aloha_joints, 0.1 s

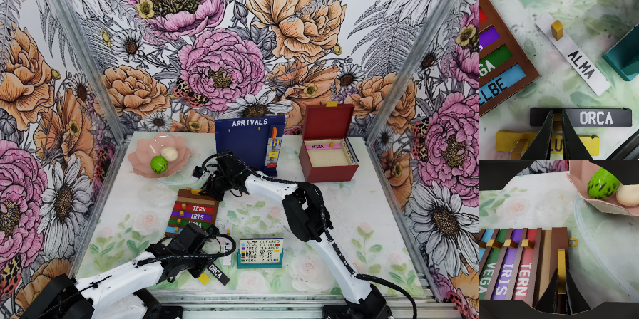R joints 41 149 121 -19 -32 -29, 423 180 34, 10 77 -63, 99 -13 0, 10. L joints -38 61 19 -20 2 3, 176 157 21, 34 -31 -89, -68 -73 -1, 11. Camera -140 58 887, 65 -2 -76, -1 -100 2
[-0.667, 1.070, 0.334, -0.351, 0.033, 0.061, 0.12, 0.716, 2.606, 2.104, -0.325, -0.551, -0.508, 0.11]

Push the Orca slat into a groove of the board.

[-0.664, 1.049, 0.350, -0.387, 0.034, 0.063, 0.00, 0.716, 2.606, 2.104, -0.325, -0.551, -0.508, 0.00]
